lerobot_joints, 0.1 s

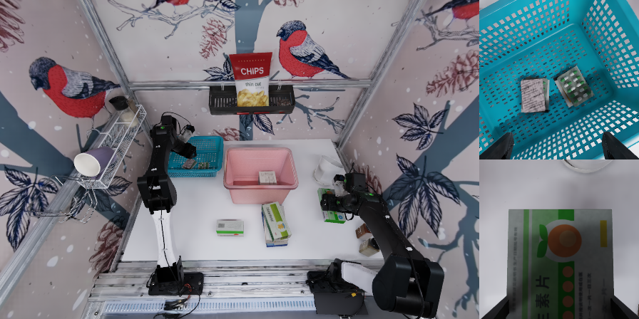R joints -9 67 48 -45 -3 -2, 270 -337 120, 43 0 -90, -10 -99 -5, 74. L joints 7 135 140 -70 15 32, 543 317 168, 40 -22 -89, -48 -88 -1, 77. Camera -122 61 886, 65 0 -76, -1 -100 0
{"right_j1.pos": -9.3, "right_j2.pos": 67.4, "right_j3.pos": 47.9, "right_j4.pos": -44.6, "right_j5.pos": -3.3, "right_j6.pos": -2.4, "right_grip.pos": 85, "left_j1.pos": 7.1, "left_j2.pos": 135.2, "left_j3.pos": 139.7, "left_j4.pos": -70.4, "left_j5.pos": 15.3, "left_j6.pos": 31.8, "left_grip.pos": 88}

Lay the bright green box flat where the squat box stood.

{"right_j1.pos": -16.8, "right_j2.pos": 73.5, "right_j3.pos": 48.7, "right_j4.pos": -37.1, "right_j5.pos": -7.2, "right_j6.pos": -12.0, "right_grip.pos": 80, "left_j1.pos": 7.1, "left_j2.pos": 135.2, "left_j3.pos": 139.7, "left_j4.pos": -70.4, "left_j5.pos": 15.3, "left_j6.pos": 31.8, "left_grip.pos": 88}
